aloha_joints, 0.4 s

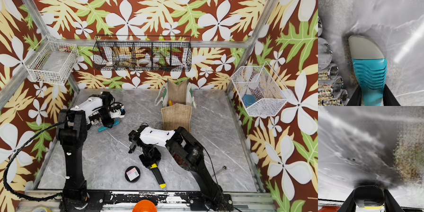R joints 54 125 88 -72 -9 22, 164 -25 14, -32 -19 -93, 50 -86 0, 38. L joints -6 128 98 -59 0 55, 422 262 13, -1 1 -100, -88 -48 0, 28. Camera -120 -56 886, 63 0 -78, 1 -100 0
[-0.110, 2.236, 1.704, -1.031, -0.006, 0.962, 0.31, 0.941, 2.174, 1.528, -1.256, -0.152, 0.384, 0.41]

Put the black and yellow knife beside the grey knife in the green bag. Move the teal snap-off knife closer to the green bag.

[-0.111, 2.242, 1.702, -1.039, 0.005, 0.962, 0.00, 0.926, 2.044, 1.656, -1.447, -0.129, 0.387, 0.00]
